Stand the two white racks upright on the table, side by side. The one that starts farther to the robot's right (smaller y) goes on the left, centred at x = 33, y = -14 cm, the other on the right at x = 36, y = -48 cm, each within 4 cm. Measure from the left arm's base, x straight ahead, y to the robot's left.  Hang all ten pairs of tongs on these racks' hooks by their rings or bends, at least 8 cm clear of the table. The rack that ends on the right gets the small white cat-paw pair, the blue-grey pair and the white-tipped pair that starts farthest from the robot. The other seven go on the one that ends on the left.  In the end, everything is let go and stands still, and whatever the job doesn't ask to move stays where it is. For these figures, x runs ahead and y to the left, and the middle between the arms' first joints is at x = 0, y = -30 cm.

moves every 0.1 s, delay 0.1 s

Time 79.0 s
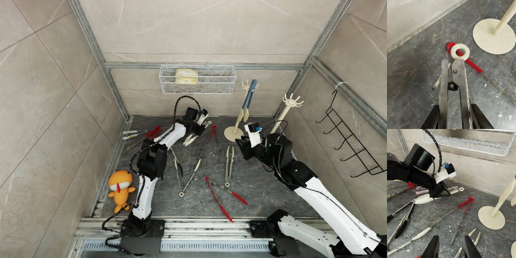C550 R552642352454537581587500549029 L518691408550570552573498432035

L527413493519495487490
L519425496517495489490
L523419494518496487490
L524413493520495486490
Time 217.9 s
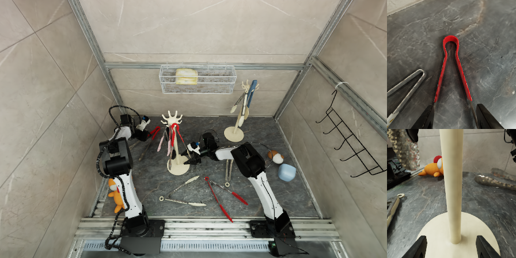C550 R486709362407514467467503594058 L426709409534577554586498449049

R484499502503504500500
R485501501503504499500
R485503500502504499500
R484502500502503499500
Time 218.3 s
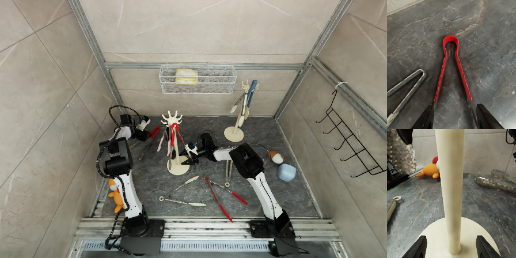C550 R482708361407515467467503594058 L426709409534577554586498449049

R486501501502503500500
R489500502503503500500
R492500502503503500500
R493500503503503500500
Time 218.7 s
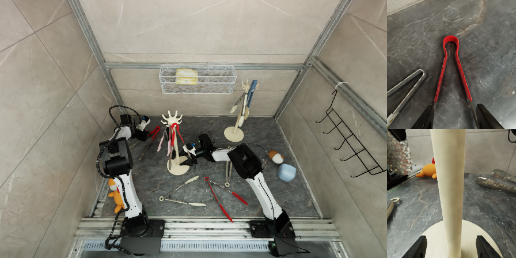C550 R480709361407515467467503594058 L426709409534577554586498449049

R493499502503503500500
R493500502502503500500
R494500502502503500500
R496500501
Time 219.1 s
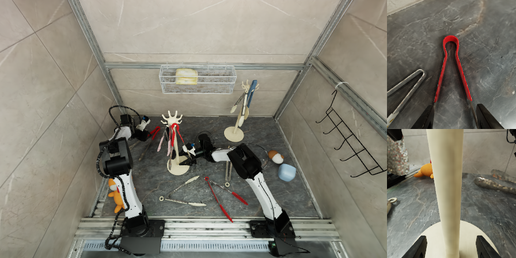C550 R479709361406515469469502595058 L426709409534577554586498449049

R498500502
hold
hold
hold
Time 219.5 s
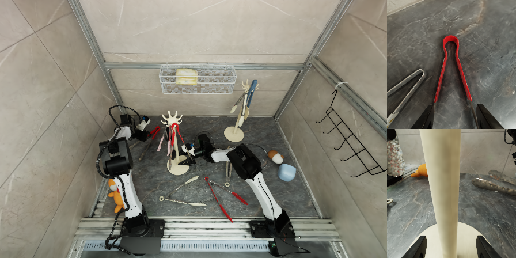C550 R478709361406515471470501595058 L426709409534577554586498449049

R501500499500499500460
R501500499500499500460
R501500499500499500461
R501500501500500500481
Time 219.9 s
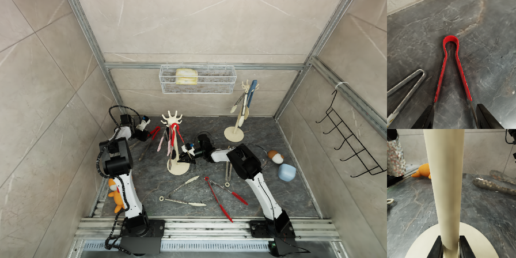C550 R478709361406515470470501595019 L426709409534577554586498449049

R500500501500501499483
R500500501500501499483
R500500501500501499483
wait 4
R501500501499505500490
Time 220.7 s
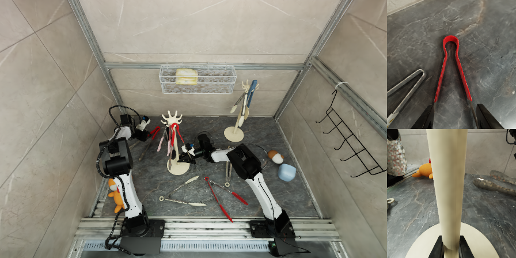C550 R478709361406515470469500595017 L426709409534577554586498449049

R500500501499511500490
R500500502499516500490
R500500502499519499490
R499500503499521499490
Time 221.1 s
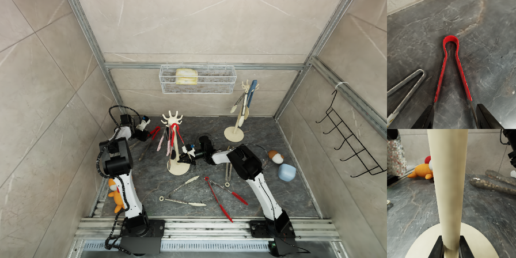C550 R479709360404515477476500597018 L426709409534577554586498449049

R499500505499523499490
R499500508499525500490
R499500510499526500490
R500500511499528500490
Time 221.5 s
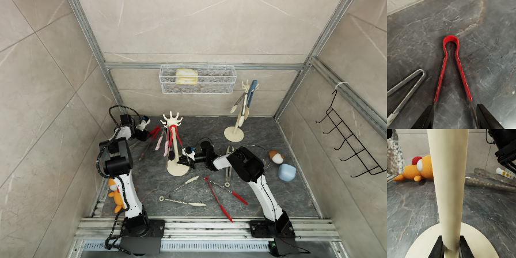C550 R478709359401515493493500600018 L426709409534577554586498449049

R502500512499530500490
R503500513499531500490
R505500514499532500490
R507500514499532500490
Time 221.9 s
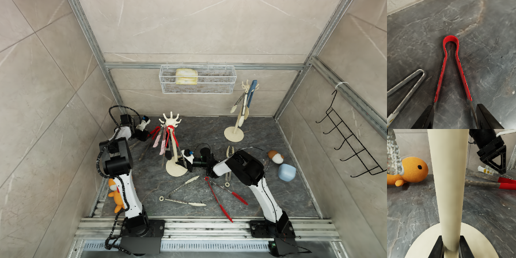C550 R477709359402516515515500599018 L426709409534577554586498449049

R509500515499533500490
R510500515499533500490
R512500516499534500490
R513500516499534500490
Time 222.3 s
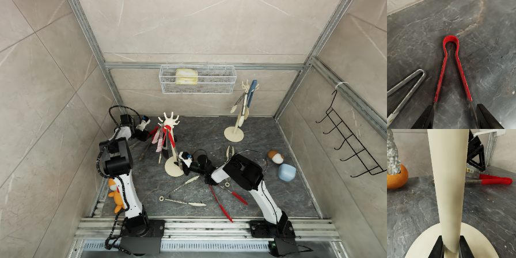C550 R475709359409516539539500592018 L426709409534577554586498449049

R515501516499534500490
R517501516499533500490
R518501516499533500490
R518500515499532500490
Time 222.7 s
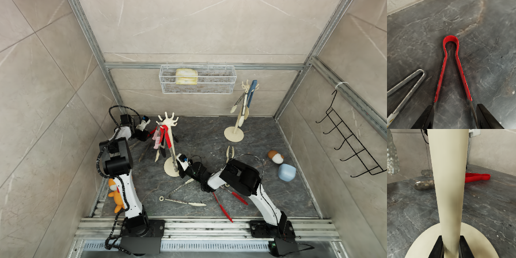C550 R475709359422516560561500579017 L426709409534577554586498449049

R517500515499531500490
R518500516500531500490
R518501517500530500490
R519501517501530500490
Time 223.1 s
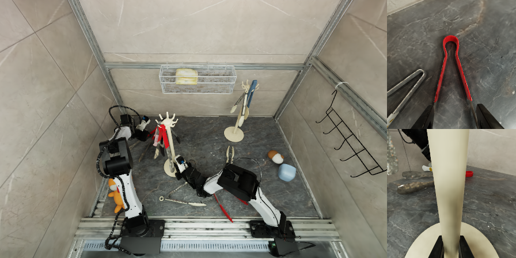C550 R474709359437517576577499564017 L426709409534577554586498449049

R520501517501529501490
R520501515501529501490
R520500514501528500490
R520500513501522500490
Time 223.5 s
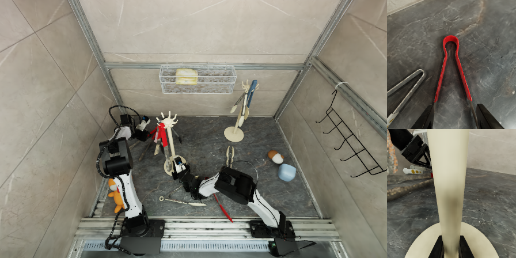C550 R475709360454517587588499547017 L426709409534577554586498449049

R519501512501516500490
R518501511502512500490
R517500511502510500490
R515500510502509500490
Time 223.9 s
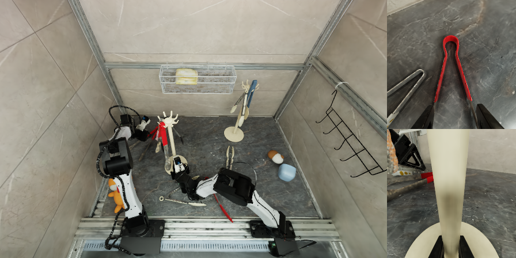C550 R476709361462518591592499539017 L426709409534577554586498449049

R514500509502508500490
R513500509502507500490
R510500508502506500490
R507500506501504500490
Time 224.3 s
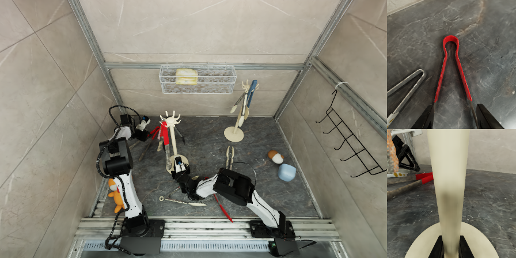C550 R478709362466517593594500534017 L426709409534577554586498449049

R505500505
R503500503
hold
hold
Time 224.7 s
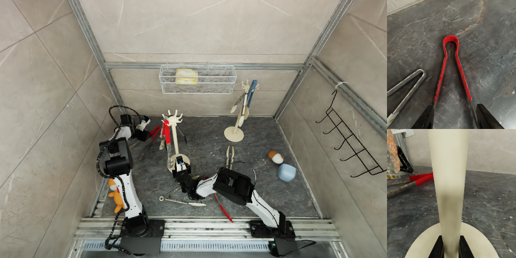C550 R480709363470516594595500530017 L426709409534577554586498449049

R498500499
R498500498
R498500498
R498500498
R498500498
R498500499
R498500498
R498500498
R498500499
R498500499
R498500499
R498500499
R498500499500499499534
R498500499500499499534
R498500499500499500526
